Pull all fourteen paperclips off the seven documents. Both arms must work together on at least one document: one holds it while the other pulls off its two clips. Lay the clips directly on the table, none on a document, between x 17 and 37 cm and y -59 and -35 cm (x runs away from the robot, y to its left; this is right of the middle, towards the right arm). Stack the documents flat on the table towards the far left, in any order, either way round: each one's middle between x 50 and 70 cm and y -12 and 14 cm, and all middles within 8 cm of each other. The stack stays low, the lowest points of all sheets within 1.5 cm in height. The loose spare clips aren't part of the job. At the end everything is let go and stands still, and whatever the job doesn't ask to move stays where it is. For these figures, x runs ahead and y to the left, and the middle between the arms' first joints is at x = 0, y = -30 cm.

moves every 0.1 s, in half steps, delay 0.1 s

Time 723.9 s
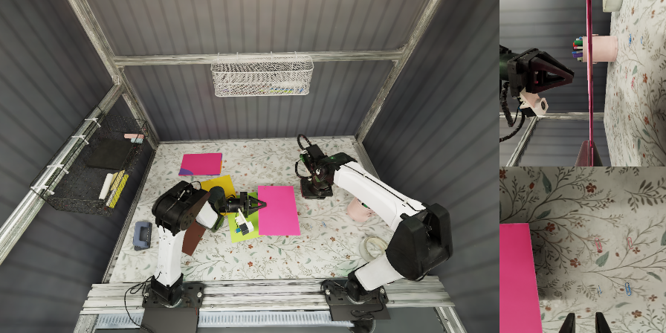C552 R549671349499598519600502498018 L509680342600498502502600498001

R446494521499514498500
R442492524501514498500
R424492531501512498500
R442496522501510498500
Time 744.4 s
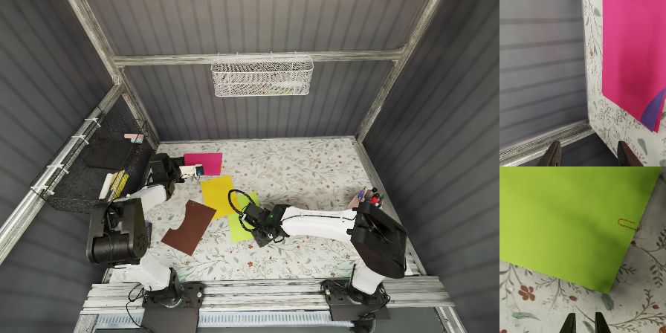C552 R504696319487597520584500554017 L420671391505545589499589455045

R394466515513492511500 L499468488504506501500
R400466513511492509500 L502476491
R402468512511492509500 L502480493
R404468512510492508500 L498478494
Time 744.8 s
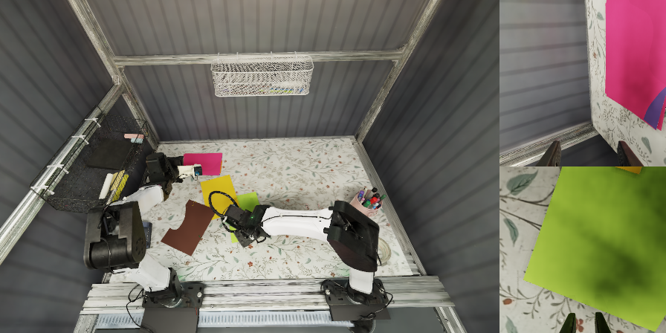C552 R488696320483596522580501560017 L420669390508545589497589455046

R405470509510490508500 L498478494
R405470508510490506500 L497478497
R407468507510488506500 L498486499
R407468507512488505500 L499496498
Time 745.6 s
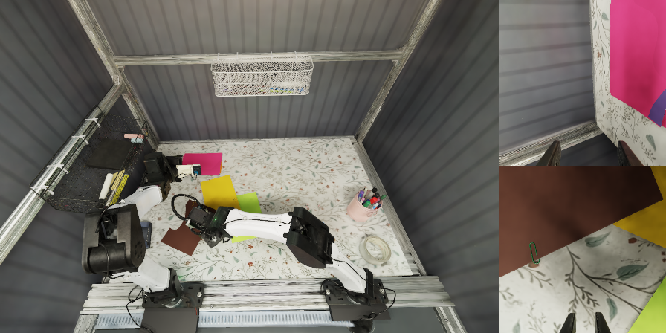C552 R457696321475594524573501569017 L420666389508543590497590457046

R457478503507492502500
R464484504506492500500
R457486503507492502500
R463486502507494504500
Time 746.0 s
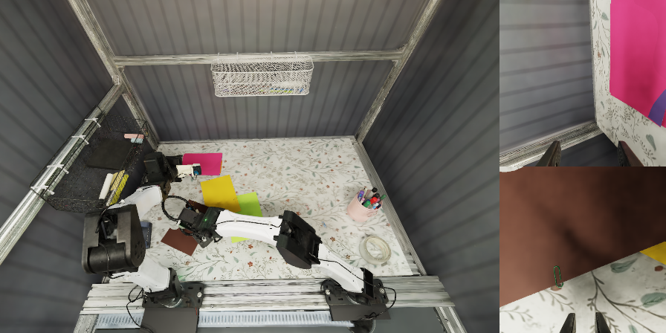C552 R449698321474594524570501572017 L420666389508543590497590457046

R473486499507494502500
R475482501507496504500
R472480504508496506500
R476480504508496506500
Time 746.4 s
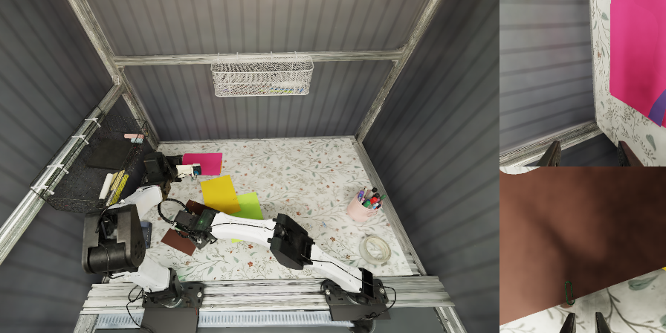C552 R446701321475594524568500573017 L420666389508543590497590457046

R474480505508496506500
R472478505508496506500
R472476505506496507500
R478474504506498507500
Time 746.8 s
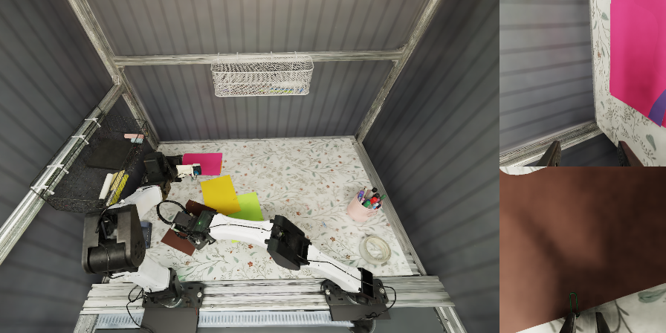C552 R444703321474594524567500575017 L420666389508543590497590457046

R486472502505498505500
R488472501505500505500
R488472501505500505500
R488472501505500505500
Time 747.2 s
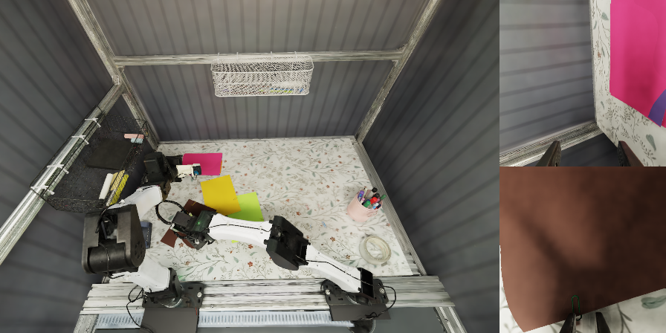C552 R443703321474594524566499575017 L420666389508543590497590457046

R488472501505500505500
R490474501505500505500
R494480502
R499488502
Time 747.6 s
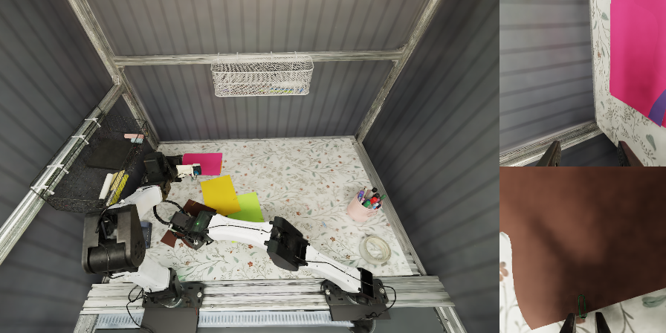C552 R442701321472593525566499575017 L420666389508543590497590457046

R499488504
R499488504
R499488502
R499490502
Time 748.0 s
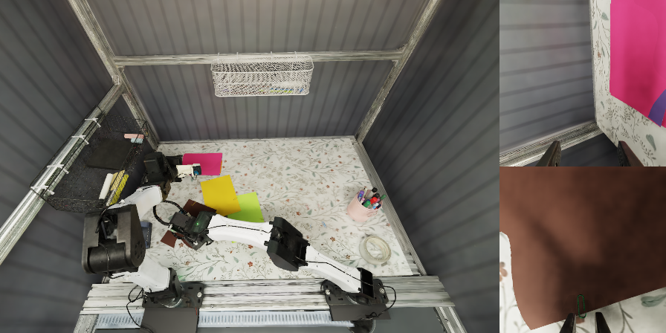C552 R442701321473593526566498575017 L420666389508543590497590457046

R497490503
R497490503
R497490503
R499490502
R501494502
R501494502
R501494502
R500494500
R500494500
R500494500
R500494500
R500494500
hold
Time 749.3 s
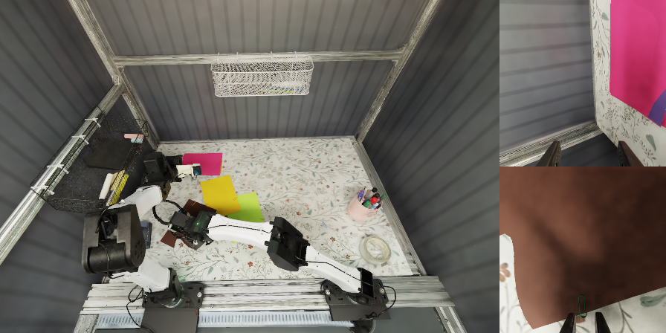C552 R442700321472592526566499575017 L420666389508543590497590457046

hold
hold
R502506499
R502506499
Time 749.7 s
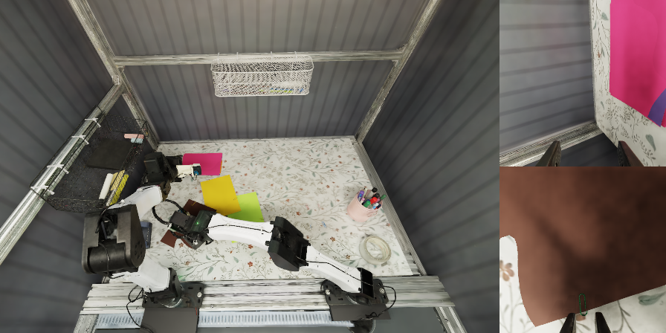C552 R442699321472592526566499575017 L420666389508543590497590457046

R500508500498496501500
R496512501498492501500
R492512502497490503500
R485508500498486507500
R488512501497490505500
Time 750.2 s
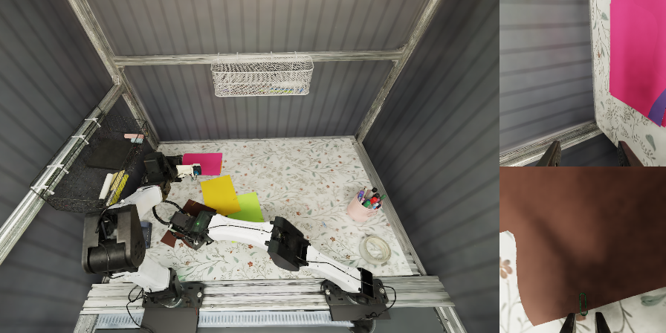C552 R442701321471592525564499577017 L420666389508543590497590457046

R490512501497492505500
R488508501499494504500
R490510501499496504500
R492512500
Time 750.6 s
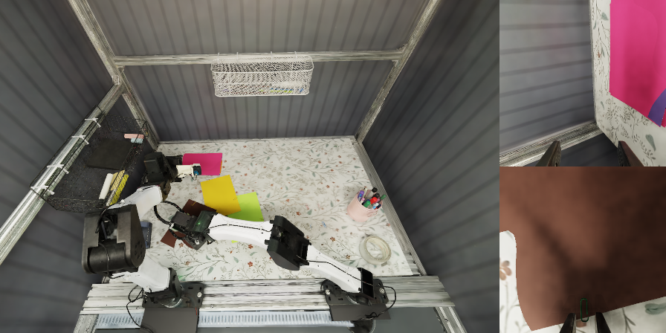C552 R441702321470592524562500578017 L420666389508543590497590457046

R494514500
R494514500
R494516500
R496518499
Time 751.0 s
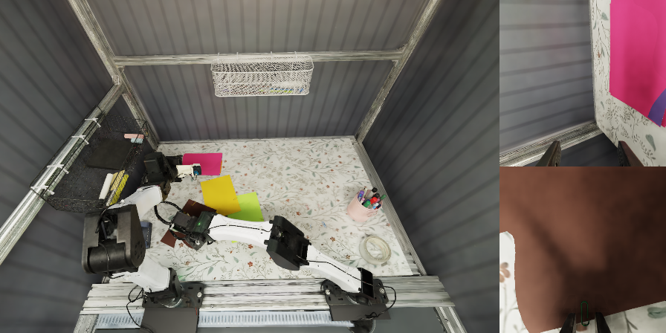C552 R441703321469592524562500579017 L420666389508543590497590457046

R496518499
R494520500
R494520500
R496522499
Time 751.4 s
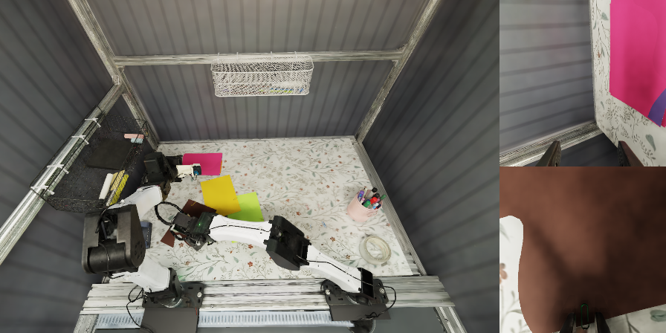C552 R441704321469592524562500579017 L420666389508543590497590457046

R498522499
R498522499
R498522499
R498522499
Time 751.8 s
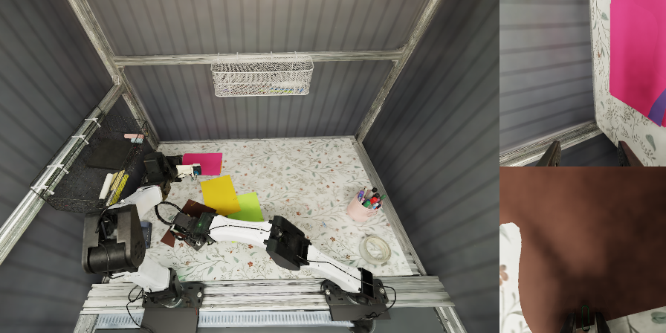C552 R441704321468592525562500579017 L420666389508543590497590457046

R499522498
R501522498
R501522498
R503520497
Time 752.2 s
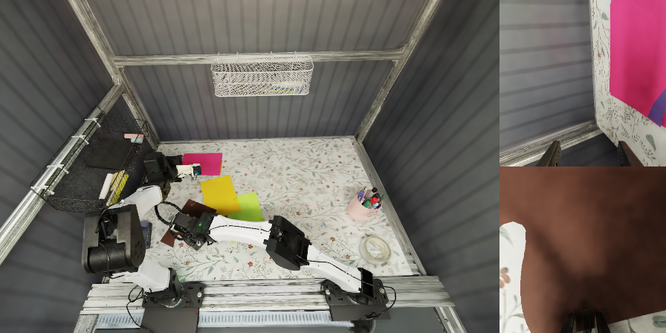C552 R440704321467591525561501579017 L420666389508543590497590457046

R504520499
R504520499
R504520499
R503520497
R504518499
R504518499
R504518499
R504518499
R504518499
R504518499
R504518499
R503518497
R503518497
R506520498
R506524498
R506524498499500496495
R506522498499500496495
R506524498499500496494
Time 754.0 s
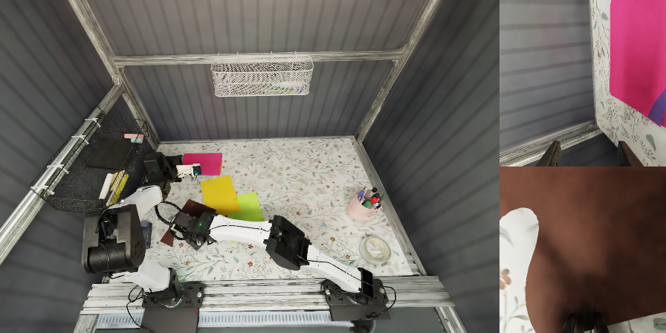C552 R440704321466591525561501579014 L420666389508543590497590457046

R510524497498500494495
R509524495498500494500
R511524495496500493500
R511522493496500493500
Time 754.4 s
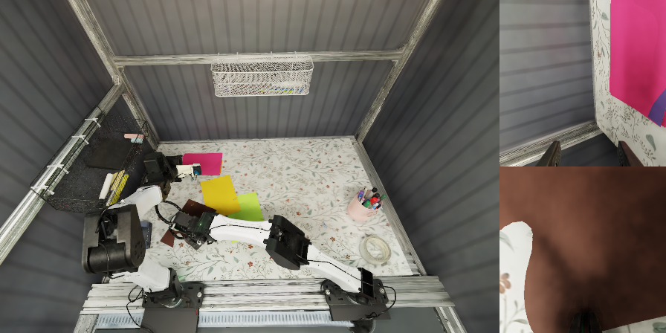C552 R439704322466591525561502579007 L420666389508543590497590457046

R511522493498500492500
R511522493498500492500
R511522495496500493495
R511520493496500493495
R511520493498500492495
